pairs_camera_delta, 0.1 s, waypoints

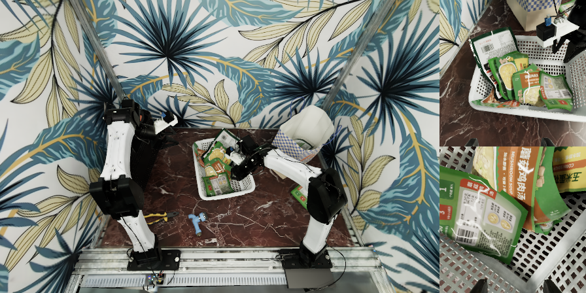R 77 133 871, -40 48 78, 67 -43 60, 44. L -186 -35 749, 74 15 66, 32 78 -54, 49. Camera 880, 2 -62 -78

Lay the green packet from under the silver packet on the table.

R: position x=-15 y=+1 z=+7 rotation rx=-5.0 ry=-4.9 rz=-0.1 grip=+1 | L: position x=+0 y=+0 z=+0 rotation rx=-0.2 ry=+0.2 rz=-0.2 grip=+1
